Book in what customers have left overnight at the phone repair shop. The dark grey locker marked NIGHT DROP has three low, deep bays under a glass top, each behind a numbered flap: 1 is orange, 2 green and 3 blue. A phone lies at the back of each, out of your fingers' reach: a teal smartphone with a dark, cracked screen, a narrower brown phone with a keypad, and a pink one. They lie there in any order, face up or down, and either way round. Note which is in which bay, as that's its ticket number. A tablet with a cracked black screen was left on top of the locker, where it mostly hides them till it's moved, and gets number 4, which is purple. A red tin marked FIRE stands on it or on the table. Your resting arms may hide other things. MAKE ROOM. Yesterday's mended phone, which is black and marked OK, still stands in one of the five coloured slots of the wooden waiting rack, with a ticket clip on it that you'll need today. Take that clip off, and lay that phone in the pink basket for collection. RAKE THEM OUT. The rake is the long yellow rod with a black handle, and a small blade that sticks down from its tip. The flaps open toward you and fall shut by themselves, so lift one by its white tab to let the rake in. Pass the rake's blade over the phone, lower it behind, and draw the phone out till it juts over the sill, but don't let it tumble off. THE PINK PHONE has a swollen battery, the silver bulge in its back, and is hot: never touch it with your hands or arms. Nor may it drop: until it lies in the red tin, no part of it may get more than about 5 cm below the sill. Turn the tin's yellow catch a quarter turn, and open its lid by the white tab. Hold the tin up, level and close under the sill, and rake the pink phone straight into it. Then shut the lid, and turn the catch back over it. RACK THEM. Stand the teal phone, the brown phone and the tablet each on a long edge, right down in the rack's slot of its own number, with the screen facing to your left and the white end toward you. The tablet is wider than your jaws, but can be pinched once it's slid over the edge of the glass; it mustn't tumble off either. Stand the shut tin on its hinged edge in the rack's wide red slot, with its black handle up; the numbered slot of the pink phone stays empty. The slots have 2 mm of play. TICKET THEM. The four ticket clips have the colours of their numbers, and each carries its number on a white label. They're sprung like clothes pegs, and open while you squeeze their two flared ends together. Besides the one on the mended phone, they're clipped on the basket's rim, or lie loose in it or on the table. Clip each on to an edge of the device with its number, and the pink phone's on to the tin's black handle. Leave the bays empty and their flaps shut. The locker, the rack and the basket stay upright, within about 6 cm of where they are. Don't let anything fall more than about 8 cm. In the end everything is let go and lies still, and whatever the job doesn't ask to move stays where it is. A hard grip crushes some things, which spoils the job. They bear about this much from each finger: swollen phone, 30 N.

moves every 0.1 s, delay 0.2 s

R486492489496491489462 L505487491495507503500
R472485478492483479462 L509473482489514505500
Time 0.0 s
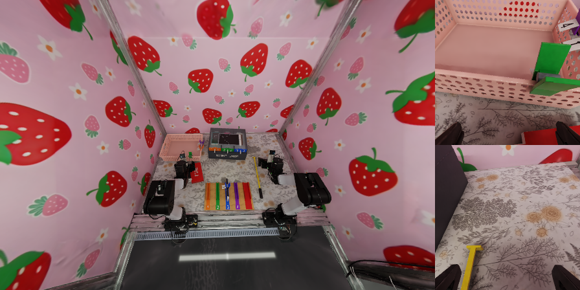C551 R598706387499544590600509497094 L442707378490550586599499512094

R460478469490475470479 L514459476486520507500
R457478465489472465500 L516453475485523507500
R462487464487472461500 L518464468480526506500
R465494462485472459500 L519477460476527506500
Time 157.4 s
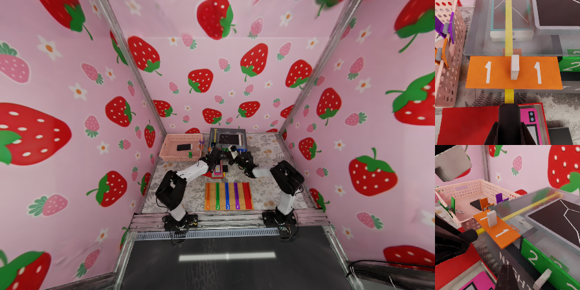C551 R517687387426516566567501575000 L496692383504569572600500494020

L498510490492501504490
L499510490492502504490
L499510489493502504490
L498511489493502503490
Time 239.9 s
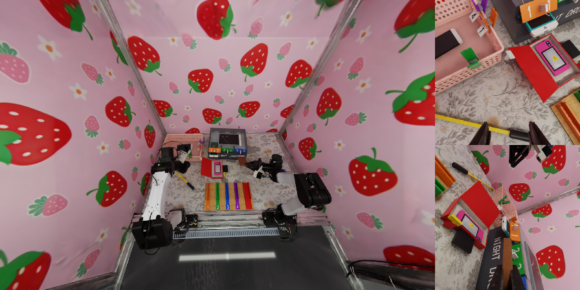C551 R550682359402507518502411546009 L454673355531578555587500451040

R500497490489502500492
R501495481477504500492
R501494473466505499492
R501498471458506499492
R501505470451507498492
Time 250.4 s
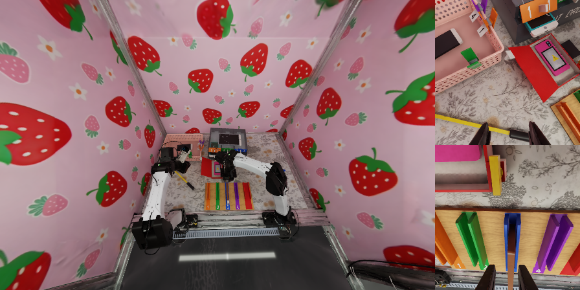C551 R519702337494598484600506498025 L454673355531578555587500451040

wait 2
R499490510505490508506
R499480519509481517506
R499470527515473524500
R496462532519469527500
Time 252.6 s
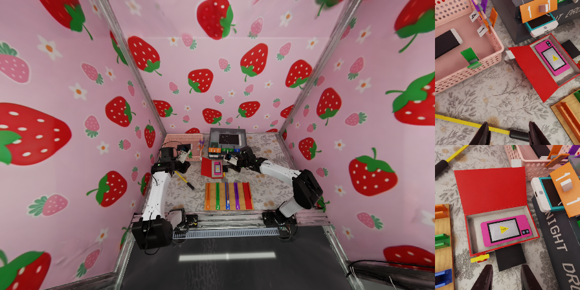C551 R520690365426560532520474594031 L454673355531578555587500451040

R485474527554482507500
R486479525554484505500
R488481523554486503500
R489480522555487503500
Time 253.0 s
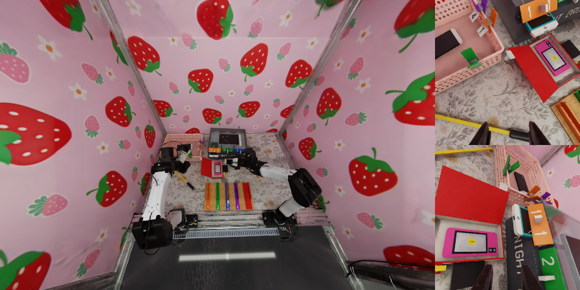C551 R518687372417539541507435575031 L454673355531578555587500451040

R490478522556489502500
R491478520556491502500
R489487518550493501500
R487495516544494500500
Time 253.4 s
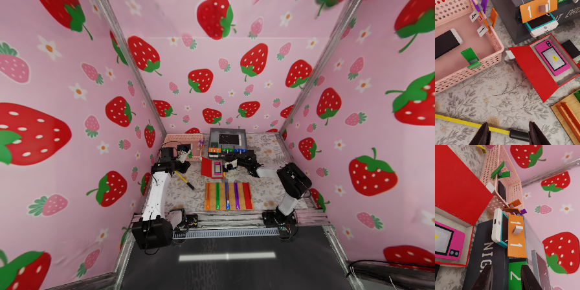C551 R516687378413519545500408538031 L454673355531578555587500451040

R485507514530495500500
R483511514519496501500
R484509512511497502500
R484510509506497502500
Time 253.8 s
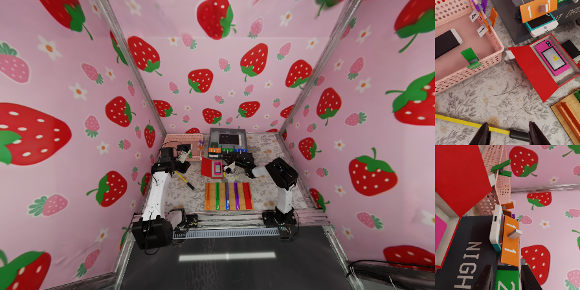C551 R513694382411510544495401512031 L454673355531578555587500451040

R487508507504498502500
R488507505503498502500
R490504502503498502500
R490501501503498502500
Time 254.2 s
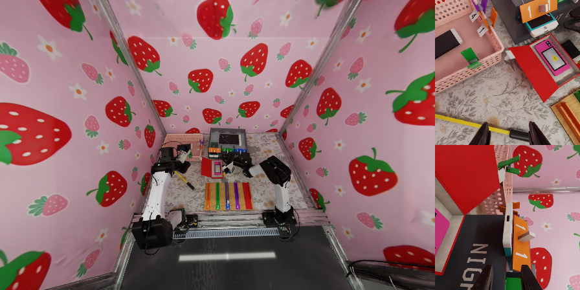C551 R511698385411510544494401510031 L454673355531578555587500451040

R491499500503498503500
R491498500503498503500
R491499499503498503500
R491499499503498503500
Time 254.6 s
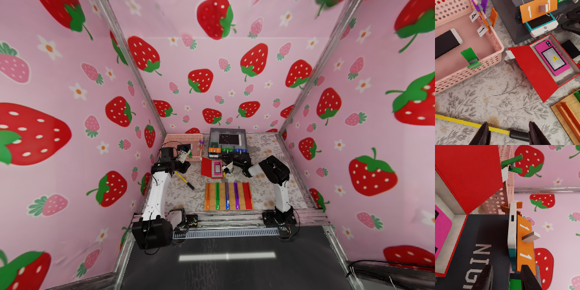C551 R511699386411510544494401510031 L454673355531578555587500451040

R491498499503498503500
R493498499502498502500
R496497499
R498496500
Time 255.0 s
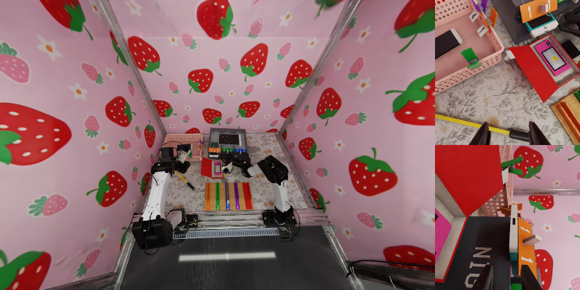C551 R509699385410508543494400508031 L454673355531578555587500451040

hold
hold
R500502500
R500502500
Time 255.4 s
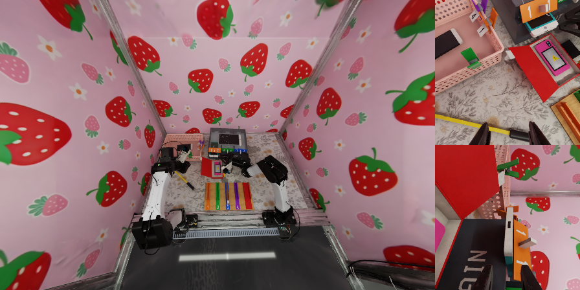C551 R509698386410506542496400506031 L454673355531578555587500451040

R500502500
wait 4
R488501505501499501500
R477500510503497502500
R471500512504496503500
R474501510504497503500
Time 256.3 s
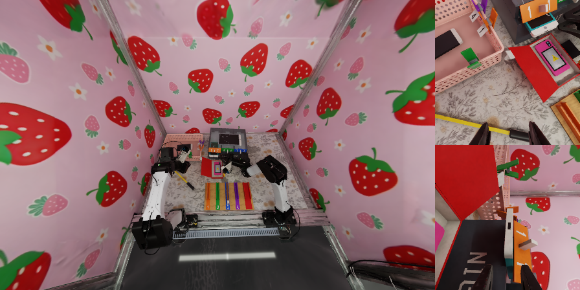C551 R506698387409505541497400505031 L454673355531578555587500451040

R485500506502498502500
R492499504
R498498502
R500497502
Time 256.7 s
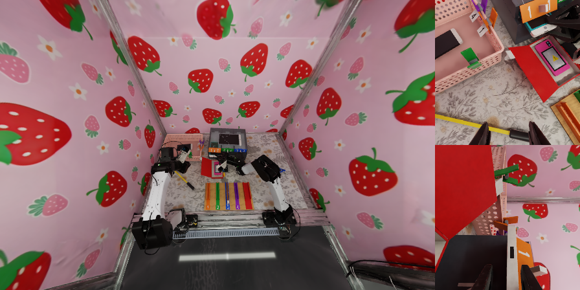C551 R498699389408502538499400503031 L454673355531578555587500451040

hold
hold
R500500500501500500469
R501500500501500500469
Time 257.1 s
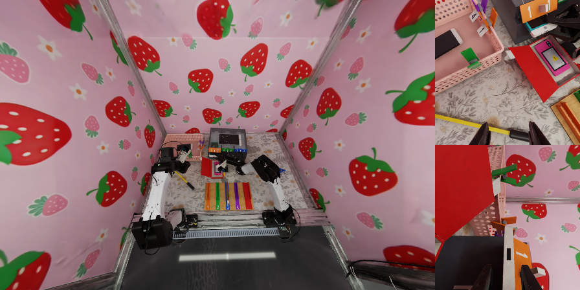C551 R498698390407501538499400502031 L454673355531578555587500451040

R500500500501500500487
R501502500500500499492
R501502500500500499492
R501502500500500499491
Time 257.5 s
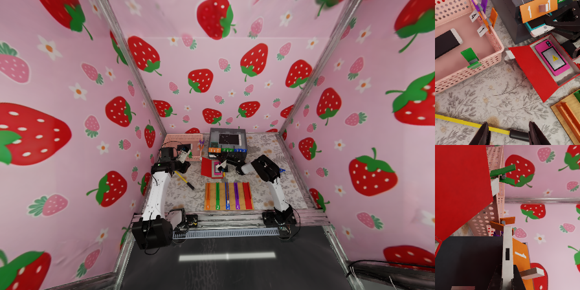C551 R498698390407501538500400501009 L454673355531578555587500451040

R500499493498500500491
R500497485496500500491
R499494478495500500491
R499491473493500500491
R498489472491500500491
R499488473491501500491
R500487475490501501492
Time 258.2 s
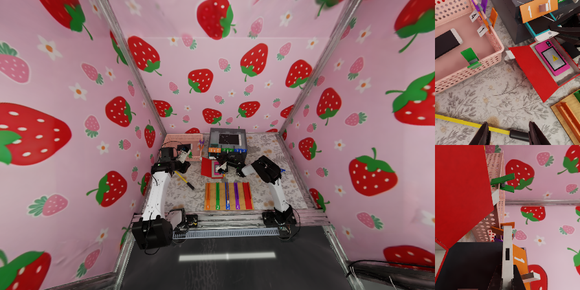C551 R498697383407502537500400504009 L454673355531578555587500451040

R500486475490502501492
R500483473487502501492
R500479469484502501491
R500474467481502502492
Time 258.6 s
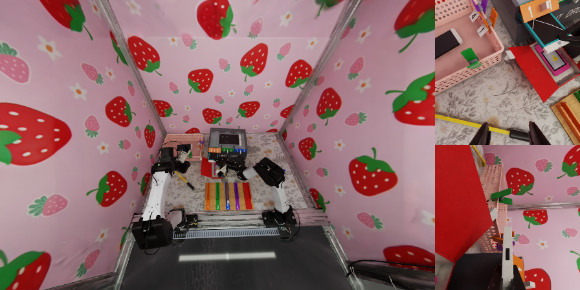C551 R497695375407505536499401511009 L454673355531578555587500451040

R501471467478502502492
R501468470476502502492
R503464472475503503492
R504471484483504503491
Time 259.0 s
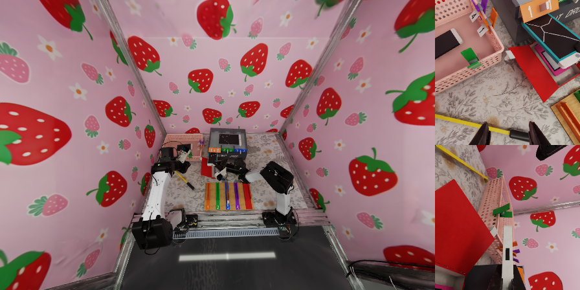C551 R496689363406513533498405531009 L454673355531578555587500451040

R505480492490504502491
R505491500495504501491
R505493501497504501491
R504487501500503503492
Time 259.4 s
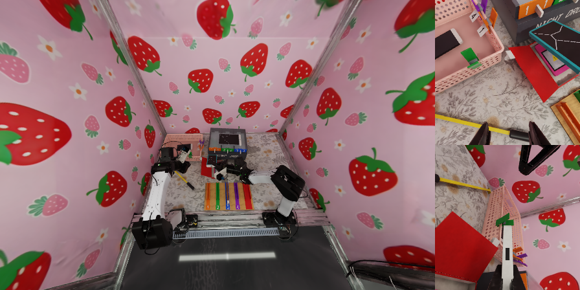C551 R496684358407518532498411545009 L454673355531578555587500451040

R504484501502503504492
R503483501503502504492
R502483500503501503492
R500486500503500503492
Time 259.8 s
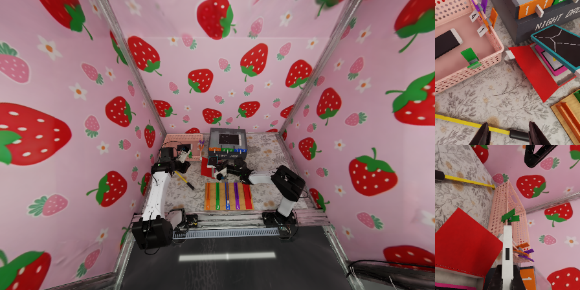C551 R497685359408519533499412548009 L454673355531578555587500451040

R499492500502500502492
R499498500
hold
hold
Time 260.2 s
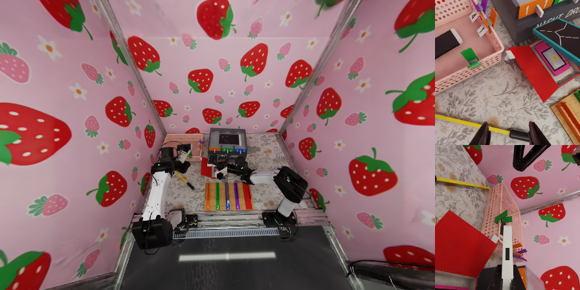C551 R497681359407516534501411546009 L454673355531578555587500451040

hold
hold
R500502500
R500502500
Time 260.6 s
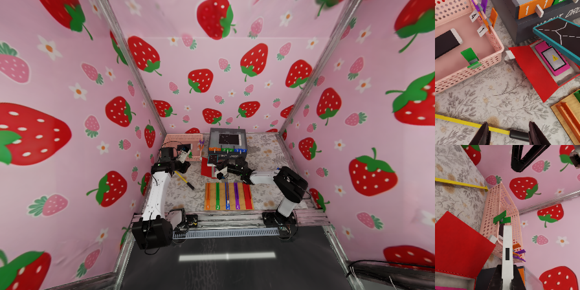C551 R497681359407515534502411545009 L454673355531578555587500451040

R500503500
R500503477497499494491
R501504453493497488491
R502504433492496483491
R504501427493496480491
R507509431494498476491
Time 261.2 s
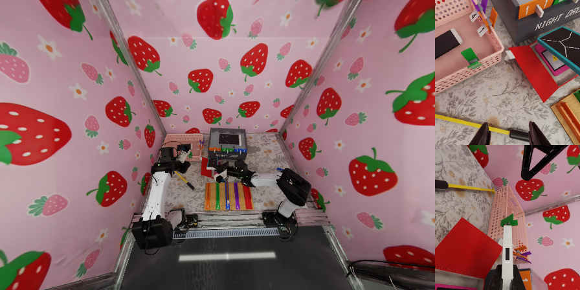C551 R496680346407523530494413548009 L454673355531578555587500451040

R511521435495500472491
R513529439498501467491
R513525443502500465491
R509518460506499465491
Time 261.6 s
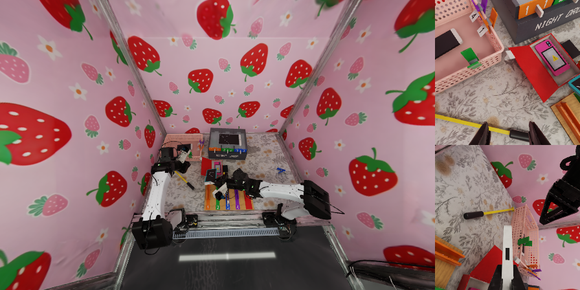C551 R495679320411540522474417549009 L454673355531578555587500451040

R508514474510498465491
R506517492512496463491
R506527499512494460491
R507532503512491457491
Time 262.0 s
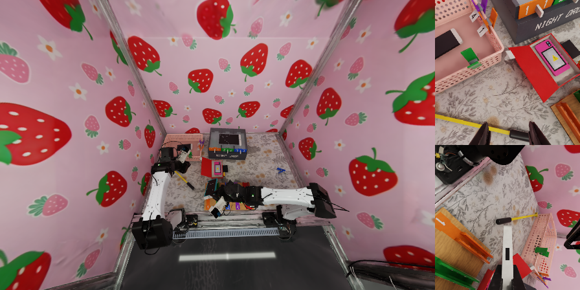C551 R493678307423561521451423542009 L454673355531578555587500451040

R510531503511488457491
R510527501510485457491
R512525500509484458491
R513525499508482457491
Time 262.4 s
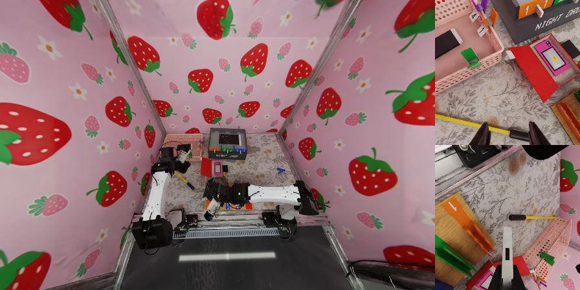C551 R488684307445580523425440529009 L454673355531578555587500451040

R516525499507481456491
R519527500506481455491
R522529500504481455491
R529531499502485461491
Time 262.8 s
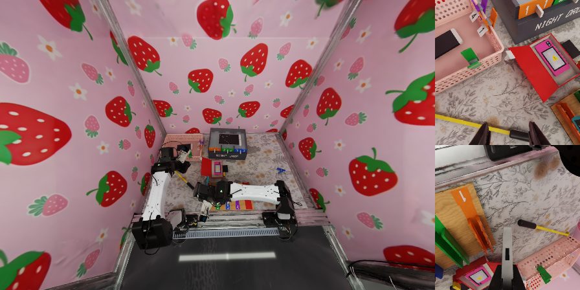C551 R482687307467591523408464511009 L454673355531578555587500451040

R534531498501490467491
R537525498500494474491
R531518499500496479491
R524512500500496484491
